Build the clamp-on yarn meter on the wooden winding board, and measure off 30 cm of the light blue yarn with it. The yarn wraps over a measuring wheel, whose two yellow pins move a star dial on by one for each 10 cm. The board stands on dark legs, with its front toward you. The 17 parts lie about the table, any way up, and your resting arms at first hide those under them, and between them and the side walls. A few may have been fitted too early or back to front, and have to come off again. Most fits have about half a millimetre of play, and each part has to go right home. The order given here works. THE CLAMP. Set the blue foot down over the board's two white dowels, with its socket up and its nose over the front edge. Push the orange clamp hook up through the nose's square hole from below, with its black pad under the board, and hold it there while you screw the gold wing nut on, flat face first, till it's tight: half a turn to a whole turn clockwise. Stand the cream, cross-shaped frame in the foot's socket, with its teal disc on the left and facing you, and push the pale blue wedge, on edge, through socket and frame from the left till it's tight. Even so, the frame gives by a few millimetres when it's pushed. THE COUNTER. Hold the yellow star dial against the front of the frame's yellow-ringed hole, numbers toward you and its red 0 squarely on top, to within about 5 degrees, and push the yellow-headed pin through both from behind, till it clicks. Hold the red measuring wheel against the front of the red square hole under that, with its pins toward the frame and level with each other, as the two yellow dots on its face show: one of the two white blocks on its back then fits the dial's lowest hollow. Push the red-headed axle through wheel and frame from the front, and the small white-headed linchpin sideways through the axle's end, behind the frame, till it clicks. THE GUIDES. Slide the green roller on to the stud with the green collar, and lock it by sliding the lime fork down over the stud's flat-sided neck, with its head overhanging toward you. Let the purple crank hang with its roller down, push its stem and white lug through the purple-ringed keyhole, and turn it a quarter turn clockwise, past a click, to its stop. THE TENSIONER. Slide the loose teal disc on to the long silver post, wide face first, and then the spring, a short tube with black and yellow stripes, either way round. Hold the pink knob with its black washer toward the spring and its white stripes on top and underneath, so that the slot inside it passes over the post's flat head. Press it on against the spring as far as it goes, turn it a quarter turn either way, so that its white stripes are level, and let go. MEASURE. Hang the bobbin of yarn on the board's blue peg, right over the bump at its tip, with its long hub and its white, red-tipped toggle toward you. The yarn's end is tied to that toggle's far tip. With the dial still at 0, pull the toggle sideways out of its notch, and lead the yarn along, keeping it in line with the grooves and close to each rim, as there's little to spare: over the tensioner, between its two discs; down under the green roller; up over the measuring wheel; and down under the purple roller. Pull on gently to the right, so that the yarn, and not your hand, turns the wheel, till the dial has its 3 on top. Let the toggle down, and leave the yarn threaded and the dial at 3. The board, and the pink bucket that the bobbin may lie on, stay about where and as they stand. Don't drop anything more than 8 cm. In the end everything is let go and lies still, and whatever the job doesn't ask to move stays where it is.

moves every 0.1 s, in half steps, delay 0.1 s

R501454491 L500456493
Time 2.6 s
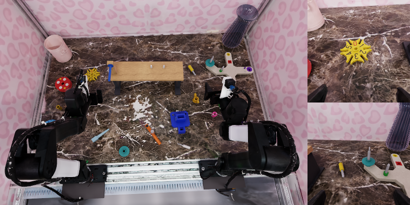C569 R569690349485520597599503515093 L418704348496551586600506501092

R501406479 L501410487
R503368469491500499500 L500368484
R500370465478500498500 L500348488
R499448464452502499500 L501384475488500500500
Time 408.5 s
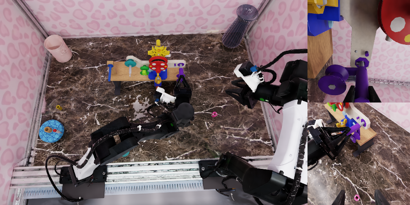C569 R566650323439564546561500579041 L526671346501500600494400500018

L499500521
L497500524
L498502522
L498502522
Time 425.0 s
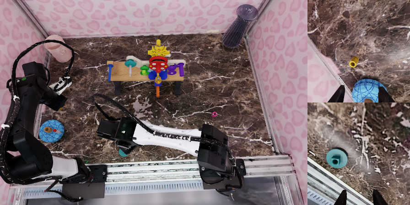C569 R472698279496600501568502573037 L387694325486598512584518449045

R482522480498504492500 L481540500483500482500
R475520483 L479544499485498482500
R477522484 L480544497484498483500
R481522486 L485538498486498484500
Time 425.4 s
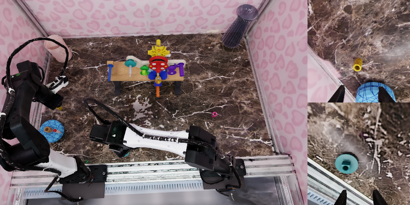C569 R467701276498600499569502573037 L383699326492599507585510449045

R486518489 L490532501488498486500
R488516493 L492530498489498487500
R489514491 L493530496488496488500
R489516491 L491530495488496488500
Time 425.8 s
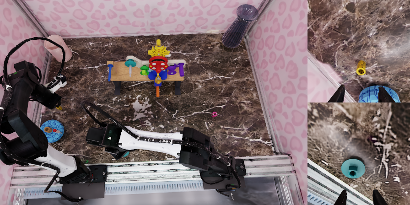C569 R465703275498600499569502572037 L381701327495600506585507448045

R489516491 L491532495487496487500
R495514492501500494500 L495528492488496488500
R499510495 L499524490489498491500
R502508497 L503520490489498491500
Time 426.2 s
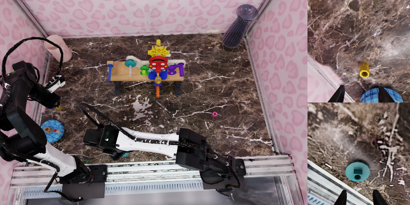C569 R463704274498600499569502572037 L379702328497600505586505449045

R504508498 L503518490489498491500
R505508496 L503518490491498492500
R505510496 L505520489491496492500
R504508498 L505518489491496492500
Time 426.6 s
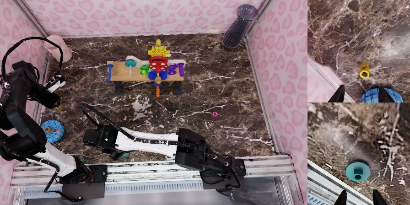C569 R463704274499600499569501572037 L379703327498600503586503449045

R502506501 L502512492493498496500
L502504497
R500498504
R501498503
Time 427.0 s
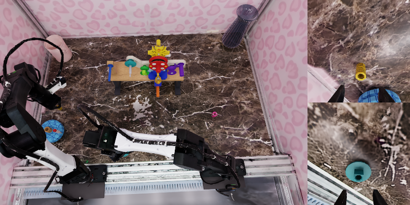C569 R463705273501600499569500572037 L380705326500600500586500449045

hold
hold
hold
hold
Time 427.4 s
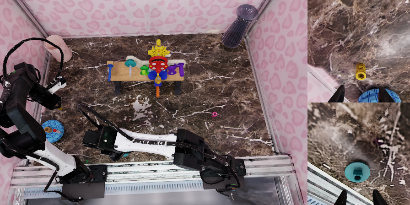C569 R463705274501600500569500572037 L380705326500600500586500449045

R501518498502506501500 L498514499
R500534496500512500500 L497526498500498500500
R501542494500516500500 L497534498
R499540495499514502500 L497542493
R497538498501510503500 L497544493
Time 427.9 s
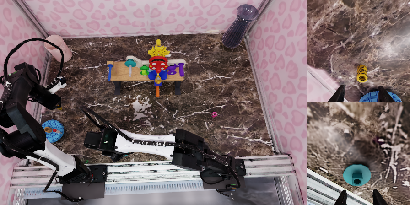C569 R464709273501600500573499568037 L380707327500600501586500449045

R497532498501506503500 L497538493500496500500
R496530500 L498532496
R496528500 L498530496
R498528499 L498526496
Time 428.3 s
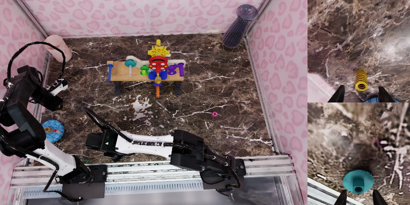C569 R463712273500600500575500566037 L379710327500600501587501450045

R503524499 L499530495
R503520499 L500532493
R503516499 L500530493
R503514499 L500524493
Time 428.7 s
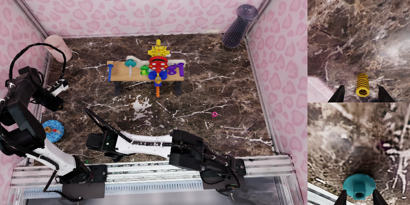C569 R463713273499600500575500566037 L379713327500600501587501450045

R503514499 L500518493
R505514499 L500516493
R504512500 L501516491
R503508499 L500514493
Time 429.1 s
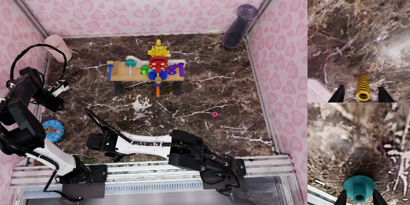C569 R464715273500600500575500566037 L379714326500600501587500450045

L500508496
hold
hold
R500500500500500500470 L500500500500500500462
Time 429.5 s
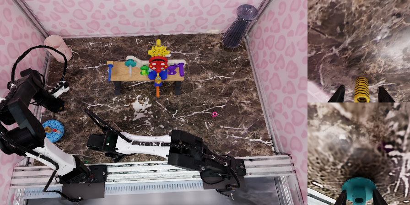C569 R463715273500600500575500566037 L379715326500600501587500451045

R502500501498500499470 L500500500500500500462
R500500500498500499486 L500500500500500500482
R503500499498500499492 L500500500500500500492
R500498500500500500492 L500500500500502500492
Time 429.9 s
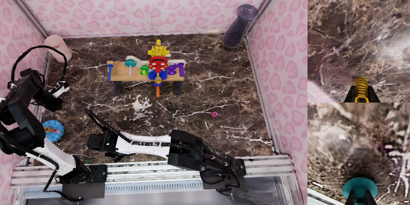C569 R463715273500600500575500566015 L379715326500600501587500451016

R500498500500500500492 L500500500500500500492
R500498500
R500498500
R500498500
R500498500
R501470505502502501490 L504468500503500499490
R501440510506502501490 L509436501507500497490
R504424528521508508490 L531416503521500489490
R503416549535512516490 L549398509536502482490
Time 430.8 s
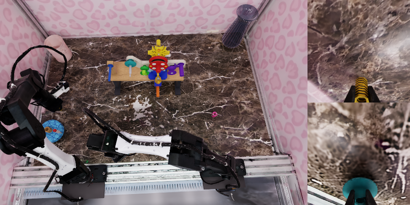C569 R464712275501600504576496565015 L381710325503600504587499451017

R509414562543516522490 L565398509549502478490
R506410567550518526490 L577412505550502472490
R498412572552518530490 L580424507549504469490
R496418572554518531490 L579426516552504468490
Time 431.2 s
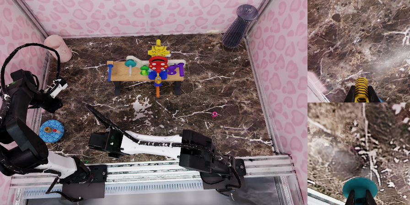C569 R467704282496597522580489559015 L391700324514597522587499451017

R496420575554520531490 L577422519555504471490
R495418577556520532490 L576418521558504470490
R495412577556520534490 L576414521558504470490
R495408577556520534490 L575412522559504468490
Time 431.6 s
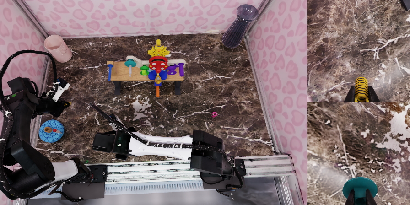C569 R469698291492589545585483550015 L402691324527586543586498450017

R495404577556520534490 L575410522561504469490
R494402579558520535490 L577410524561504469490
R499404579558522535490 L578406522561506469490
R502402578558522535490 L579402525561506469490
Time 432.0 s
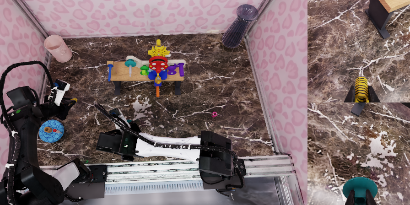C569 R470691300488575565590480539015 L412682324538568563587497451017

R502398581558522535490 L580400523563506470490
R504394582560522536490 L579398520563506470490
R507392581560522536490 L577394519564506471490
R508390582560522536490 L575388520564506471490
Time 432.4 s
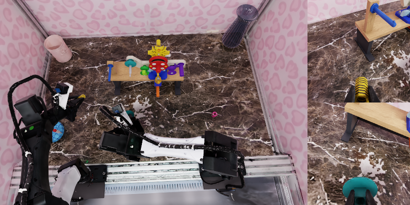C569 R471685309487556582594481528015 L424674324547545576586496449017

R509388578560522536490 L573384519564504471490
R510382576560522539490 L570380517566504472490
R511380575560522539490 L543398514554500481490
R511378570558522540490 L515414514541496490490
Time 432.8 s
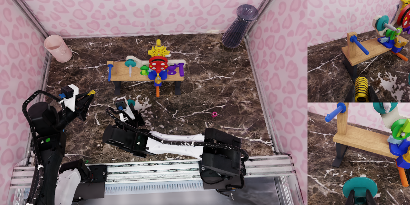C569 R472679319488533594597483518015 L437666325555520581583495444017

R510388553545518537490 L497430512530492497490
R511398544540518534490 L498446508523494500490
R512420538534516528490 L498456503518496501490
R513438536530514523490 L499460502518496501490
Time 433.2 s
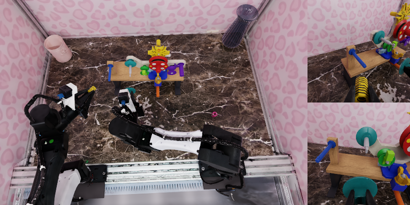C569 R472668328492513599599493509015 L436661327553513583584497447017

R515450530526512518490 L500468500515498502490
R514452523522510518490 L502478501511500502490
R514456520516508517490 L502490501
R514462520511504516490
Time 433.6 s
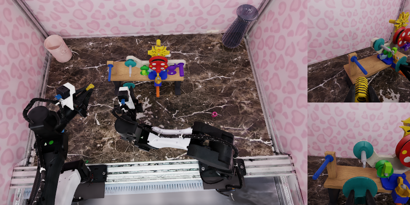C569 R472665331495503600600495505015 L436657327553508585585501447017

R510468522508504514490
R507474523507502511490
R503476523505500510490
R500476516505500510490
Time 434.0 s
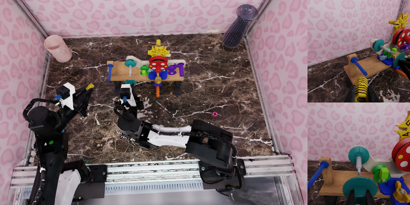C569 R474664333498502600600495502015 L436657327553508585585501447017

R498472511504498512490
R496472507504498512490
R497472505504498512490
R499472506505498510490
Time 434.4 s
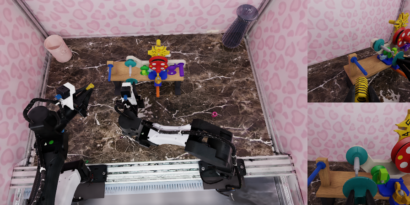C569 R474664334498502600600496502015 L436657327553508585585501447017

R499472506505498510490
R499474506504498512490
R498478503504500509490
R499484502503500507490
R502490501
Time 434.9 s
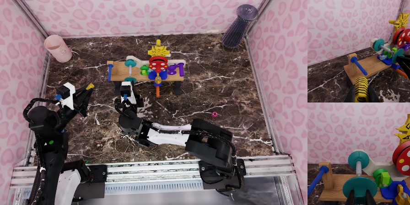C569 R474661335497500600600500503015 L436657327553508585585501447017

R503496499
hold
hold
hold
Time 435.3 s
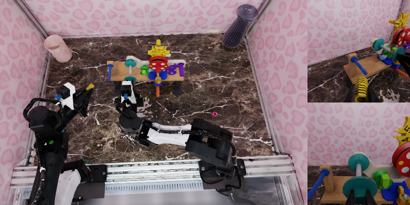C569 R474661335497499600600501503015 L436657327553509585585500447017

R501502503
R500502507
R498502511502502501490
R495504511
R493504507
R492510505
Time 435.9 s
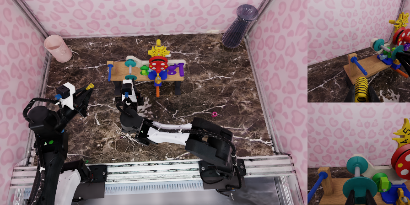C569 R474660336499498600600502501015 L436657327553508585585501447017

R493512503
R492512502
R492512502
R492512502
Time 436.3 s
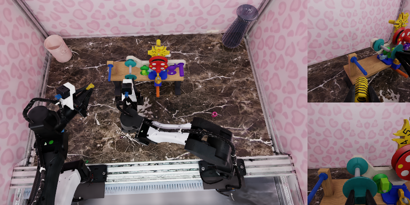C569 R474660336499498600600503501015 L436657327553508585585501447017

R495512501
R497508501
hold
hold
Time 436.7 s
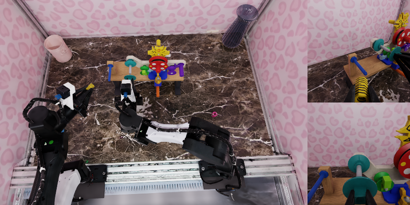C569 R473661337498498600600501502015 L436657327553508584585501447017

hold
R499500502
R498500503
R499500509500502500490
R499500513
R500502516
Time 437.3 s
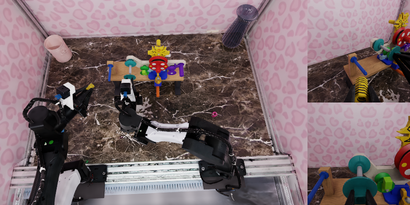C569 R473661338499498600600502501016 L436657327553508584585501447017

R501502517
R501500514
R501500514
R500500516
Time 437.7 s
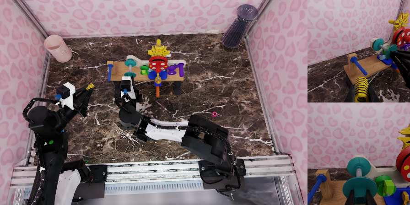C569 R473661340499498600600502501016 L436657327553508584585501447017

R500502519
R501502514
R501502514
R501500514
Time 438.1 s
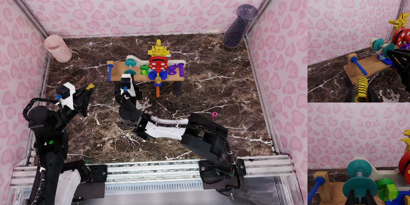C569 R473661342499498600600501501016 L436657327553508584585501447017

R501500517
R502500513
R501500514
R502502515
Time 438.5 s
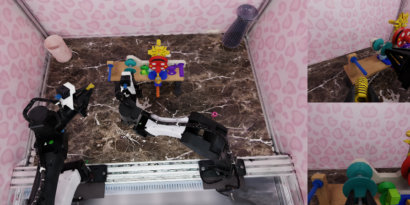C569 R473661345499498600600500501016 L436657327553508584585501447017

R502500520
R501500514
R501500514
R501502514
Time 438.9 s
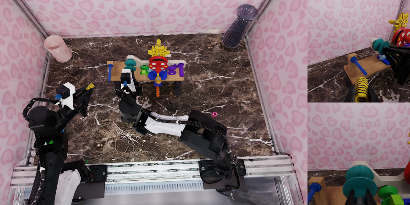C569 R473661347499498600600500501016 L436657327553508584585501447017

R501500517
R502500513
R502500508
hold
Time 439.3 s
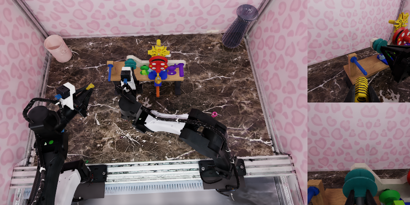C569 R473661349499498600600500501016 L436657327553508584585501447017

hold
hold
R502500501498502503526
R502500501499502502526
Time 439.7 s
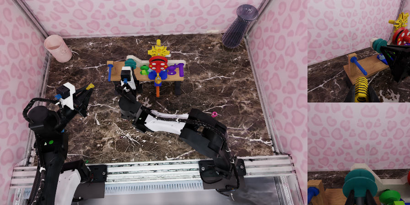C569 R473661349499498600600501501021 L436657327553508584585501447017

R502502501499502502519
R503504499
R503504499
hold
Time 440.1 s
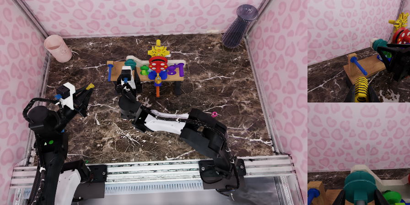C569 R473661349499498600600502501040 L436657327553508584585501447017

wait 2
R501504498502498497500
R502504497504496493500
R503506472504498493500
R504508444501498494500
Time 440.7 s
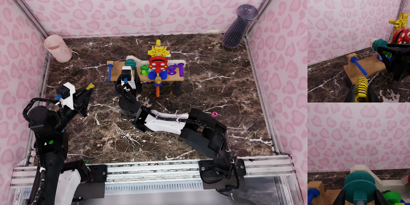C569 R473661349499498600600501501040 L436657327553508584585501447017

R507506423
R504494402
R510476407
R545466434499504509510
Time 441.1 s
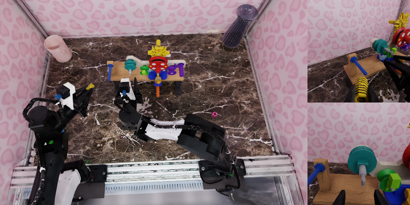C569 R472668337496500600600494504040 L436657327553508584585501447017

R578468456491506511510
R598476466487508511505
R573480476489506510500
R570498482487506506500
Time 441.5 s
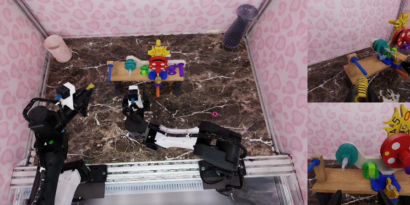C569 R483663331498504600600499502050 L436657327553508584585501447017

R574518482483504501500
R591524481478504498500
R573510484482504503500
R575514485480506506500
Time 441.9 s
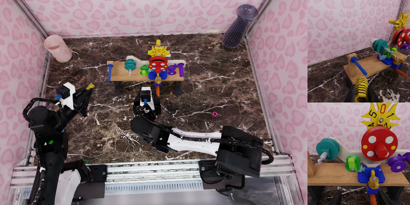C569 R495664328501513599600501499050 L436657327553508584585501447017

R579530482475508506500
R591540481471510506500
R600540481465514511500
R604544479461518514500
